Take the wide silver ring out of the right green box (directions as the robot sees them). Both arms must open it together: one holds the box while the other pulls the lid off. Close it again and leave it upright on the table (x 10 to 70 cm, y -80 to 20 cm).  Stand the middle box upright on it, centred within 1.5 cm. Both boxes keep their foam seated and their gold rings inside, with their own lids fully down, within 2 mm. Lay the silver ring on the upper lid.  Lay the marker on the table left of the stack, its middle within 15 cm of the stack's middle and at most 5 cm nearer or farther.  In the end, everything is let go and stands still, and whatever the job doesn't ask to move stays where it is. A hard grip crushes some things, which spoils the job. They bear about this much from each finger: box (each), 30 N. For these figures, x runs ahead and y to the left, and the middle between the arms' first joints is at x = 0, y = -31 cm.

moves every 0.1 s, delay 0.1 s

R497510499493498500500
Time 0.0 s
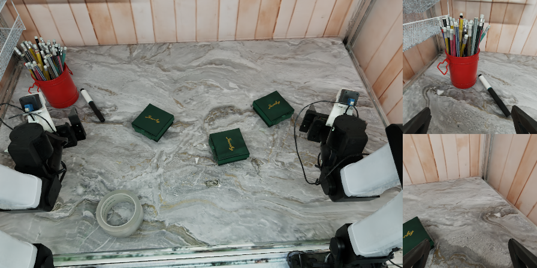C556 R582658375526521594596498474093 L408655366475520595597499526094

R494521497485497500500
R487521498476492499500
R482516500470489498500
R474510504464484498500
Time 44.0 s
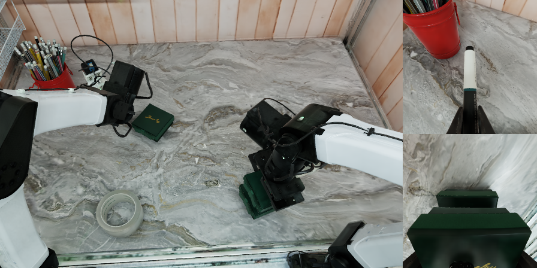C556 R535666321498600506538506408084 L433664380451562562580505559017

R498497501
R499498501
hold
R499499501
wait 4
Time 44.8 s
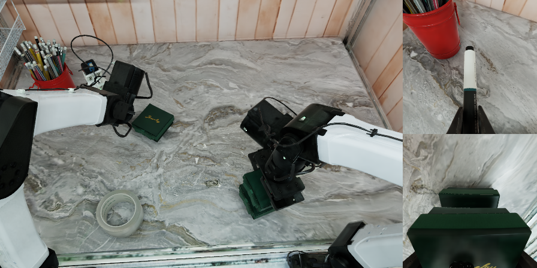C556 R534665321497600506538507408084 L433664380451562562580505559017

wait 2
R499500502 L500501500
R499500503 L500502499
R499505504499500499500 L499503498
R500511504497501498500 L499505496499500501500
R501518502496501496500 L508502491500503501500
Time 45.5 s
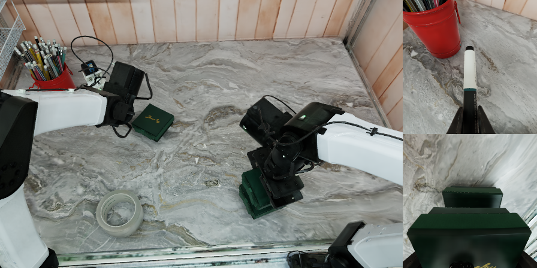C556 R534665322497600507539507408084 L432665379451562561580506559017

R501520501495500496500 L517499486501506500500
R501519500495500496500 L534497472501512500500
R503518498495500496500 L548492462503517499500
R504514497496501496500 L557491455503520499500
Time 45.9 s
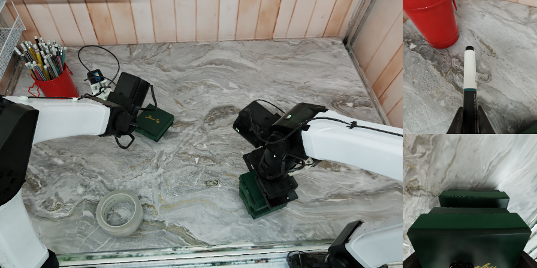C556 R533670322500600503540503408084 L438667372455563563585508553017

R504510497497501497500 L559492453503520498500
R505508496497501498514 L558494453503520498500
R505507496497501498509 L556495451503519499500
R505507496498501498506 L556494451503518498500
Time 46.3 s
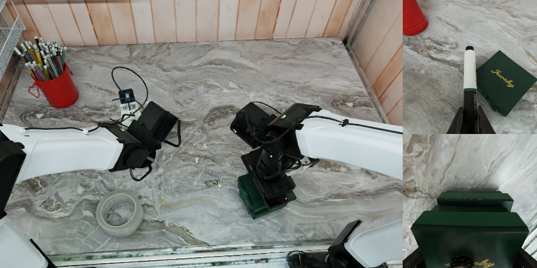C556 R533671323501600502540501408089 L458665357474563573596507528017

R505506496498501498500 L557492452503518498500
R505505495 L555493452503517498500
R505503495 L553496451502517500500
R504496497501501501500 L553496450502517500500
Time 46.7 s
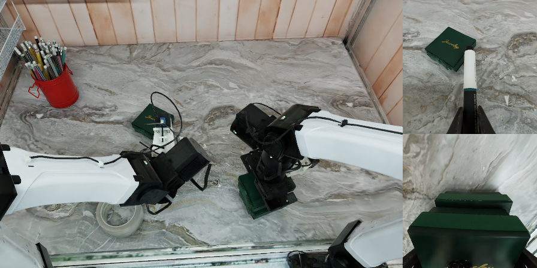C556 R533672322502600501540501408092 L480664341495563578600505503017

R504490497503501502500 L555496450502517499500
R502479499507501506500 L555498455503516498500
R501470500510501508500 L552501458503515498500
R503470498508501507500 L535512472503509499500
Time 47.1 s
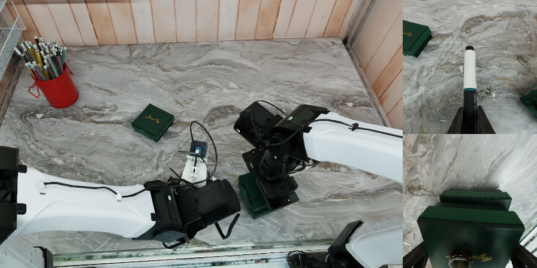C556 R532666323495600508539509409092 L500665323515563576597505477017

R504474497506501505500 L522520484502505499500
R505479496502501502500 L511525495502501498500
R505478497 L506528500502499498500
R517478498500508500500 L503531502502498498500
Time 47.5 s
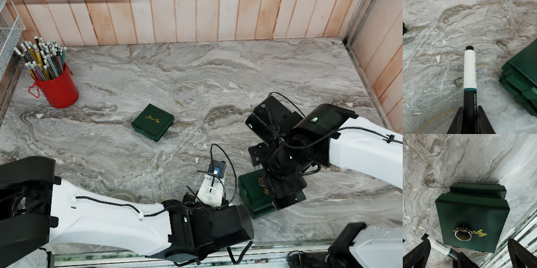C556 R533661322492599512539515409092 L505670319520563575596505471017

R531480497500514500500 L502532502502498499500
R538484497500517500500 L502526502502498499500
R537487497500517500500 L501521502502498499500
R523493497499511499500 L503512502503498498500
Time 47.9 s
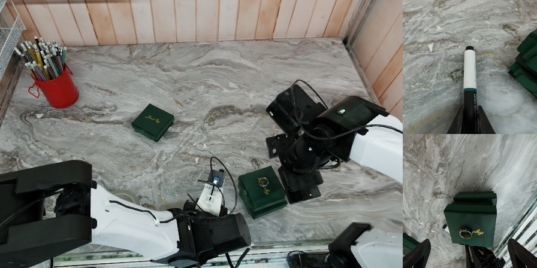C556 R542655324492599515526517405092 L505680318519563575595506471017

R512496497499506499500 L502506502503498498500
R504498497 L501504502502499499518
R502498498 L499504501502499499518
R502498499 L499504501502499500512
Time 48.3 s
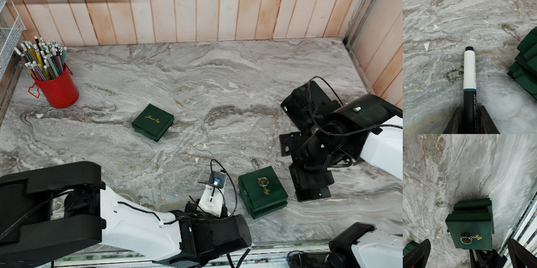C556 R546654324494599515519516403092 L506681319520562576596504471028

R502498499 L498503501
R502498499 L498501501
R501498499 L497500501
R501498500 L497491501501499499500
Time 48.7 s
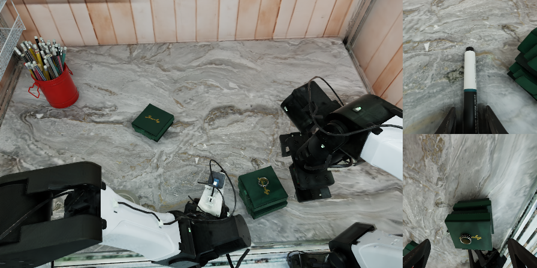C556 R546654324494599515519516403092 L506681319520562576596504471034

R501498500 L497481501502499498500
R501498501 L499466501502499494500
R500498501 L501453501502499491500
L500456501502499492500
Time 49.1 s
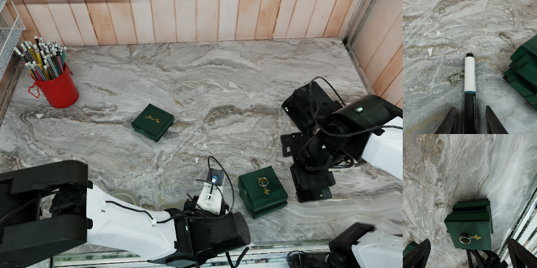C556 R546654324494599515518516403092 L506675319522560576596500472034

R499499502 L498466500502499494500
R499499502 L496483500
L496493500
L497497500
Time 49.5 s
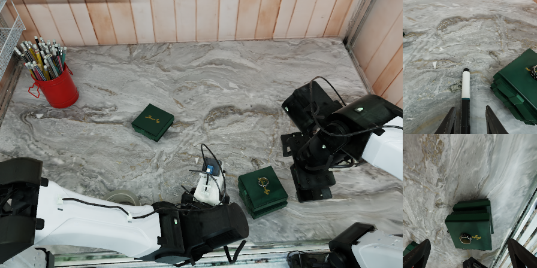C556 R547654324494599515518516403092 L507666319527557577596494472034

L497498500
L497497500
L497497500
L498497500
L499498500
